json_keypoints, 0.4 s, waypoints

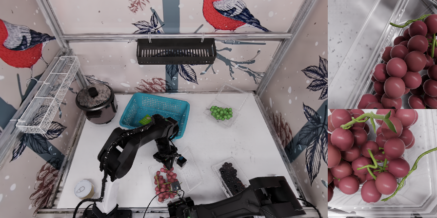R 57 10 47, 59 18 -79, 29 -96 0, 48. L 205 40 63, -46 -22 -86, -68 71 18, 8. Camera -118 61 885, 64 0 -77, -1 -100 -1
{"right": {"points": [-12.8, -11.2, 142.0, 47.5, 42.6, 46.9, 67.4, -22.6, 47.1]}, "left": {"points": [259.4, 65.9, 166.5, 195.1, 49.4, 65.6, 213.9, 29.7, 60.6]}}

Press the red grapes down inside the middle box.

{"right": {"points": [-13.1, -11.2, 141.2, 47.2, 43.1, 46.3, 67.2, -23.0, 46.3]}, "left": {"points": [252.8, 62.8, 150.1, 182.6, 41.3, 54.1, 202.3, 22.0, 48.2]}}
